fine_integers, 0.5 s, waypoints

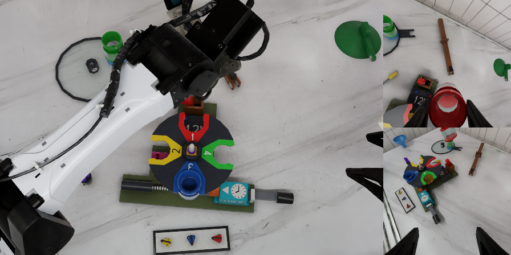R 216 -269 230, 45 69 -57, 79 -60 -10, 72. L 390 -19 251, 63 -10 -77, 26 -91 33, 44. Camera -10 16 853, 41 -1 -91, -1 -100 1
21582,-26885,22968,-21950,-10196,-10760,7189,39025,-1893,25078,27031,5292,9304,4447

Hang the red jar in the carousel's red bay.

19873,-27944,22154,-21872,-12236,-10608,7250,39142,-388,16906,30179,5251,9528,0
